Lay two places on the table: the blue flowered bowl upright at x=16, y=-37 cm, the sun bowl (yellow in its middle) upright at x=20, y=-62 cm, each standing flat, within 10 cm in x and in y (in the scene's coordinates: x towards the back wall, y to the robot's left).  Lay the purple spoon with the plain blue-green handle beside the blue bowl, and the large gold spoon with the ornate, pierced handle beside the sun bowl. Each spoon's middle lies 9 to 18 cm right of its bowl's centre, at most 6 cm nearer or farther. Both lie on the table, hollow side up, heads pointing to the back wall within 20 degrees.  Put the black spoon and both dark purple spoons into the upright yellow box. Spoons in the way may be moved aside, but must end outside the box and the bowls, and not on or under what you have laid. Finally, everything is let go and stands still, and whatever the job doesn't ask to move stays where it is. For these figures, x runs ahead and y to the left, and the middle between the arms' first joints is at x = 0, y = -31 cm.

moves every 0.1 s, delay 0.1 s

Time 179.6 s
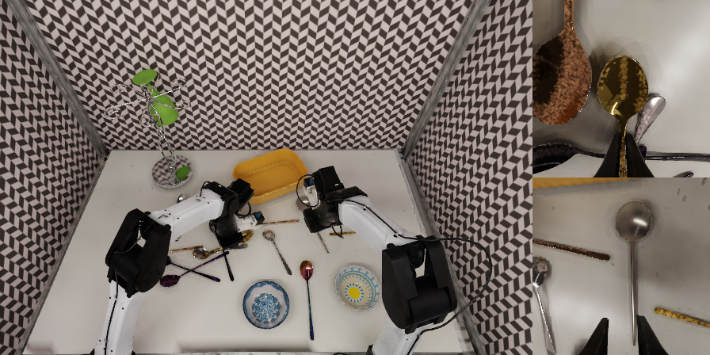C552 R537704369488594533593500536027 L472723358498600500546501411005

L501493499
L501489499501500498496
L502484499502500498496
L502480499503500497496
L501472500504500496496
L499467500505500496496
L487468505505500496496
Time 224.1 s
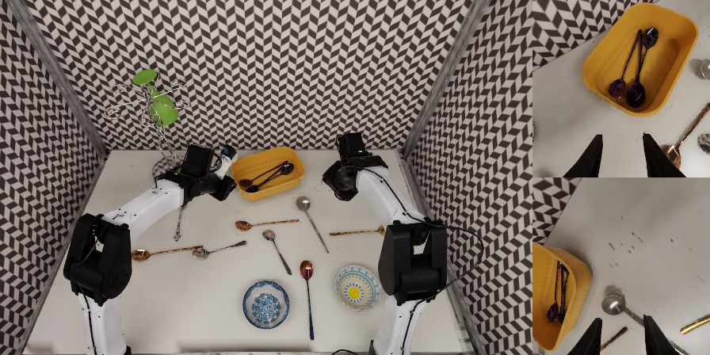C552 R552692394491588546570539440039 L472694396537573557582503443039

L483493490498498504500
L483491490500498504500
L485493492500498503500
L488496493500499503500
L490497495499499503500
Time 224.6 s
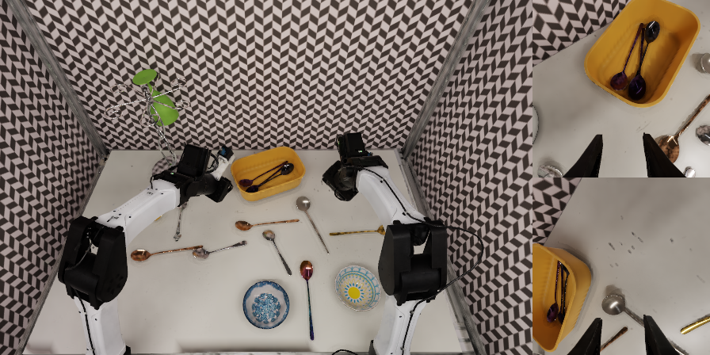C552 R552692394491588546570539440039 L470692395536574557582503443039

L490498495499499503500
L490497495499499503500
L490497496500498503500
L491496496
L494496497
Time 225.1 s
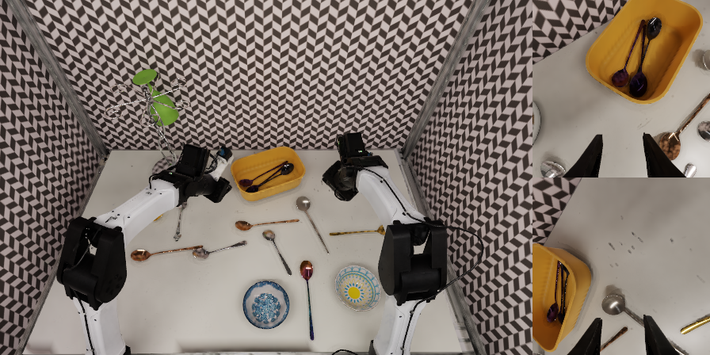C552 R552692394491588546570539440039 L468692394534575557583504444039

L497498499
L499501500
L500503500
L500502500
L501502500
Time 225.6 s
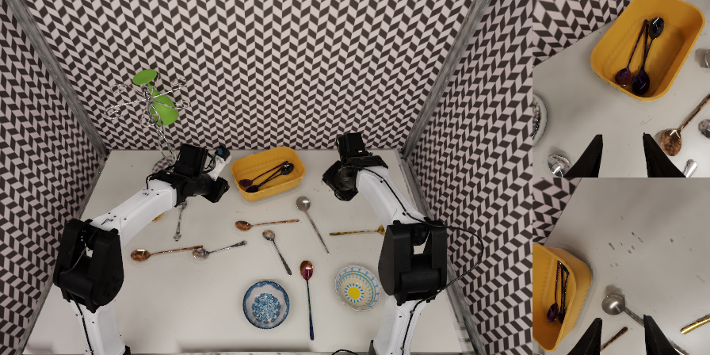C552 R552692394491588546570539440039 L467691393533575557583506445039

L501502500
L501502500
L501502500
L501502500
L501502500
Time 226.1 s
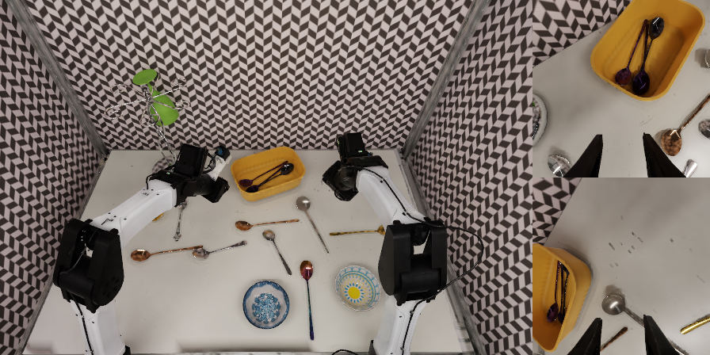C552 R552692394491588546570539440039 L467691393533575557583506445039

hold
hold
hold
hold
hold
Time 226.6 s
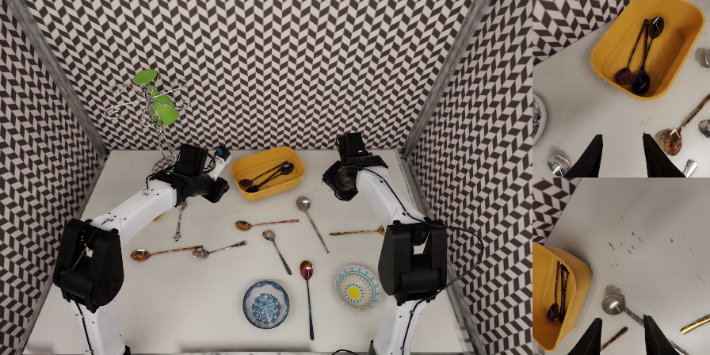C552 R552692394491588546570539440039 L467691393533575557583506445039

done
